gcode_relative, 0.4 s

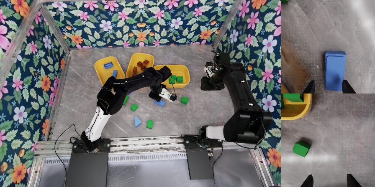R 258 -335 167, 23 -1 -97, -3 -100 0, 45. L 262 -90 52, -8 -25 -96, -83 55 -8, 37. Camera -156 36 896, 48 -1 -88, -4 -100 -1

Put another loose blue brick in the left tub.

T1 G91 G1 X-0.1 Y0.3 Z0.2 A-0.2 B-0.1 C0.2 S44.9
T2 G91 G1 X0.1 Y0.2 Z0.3 A-0.1 B0.1 C-0.1 S37.2
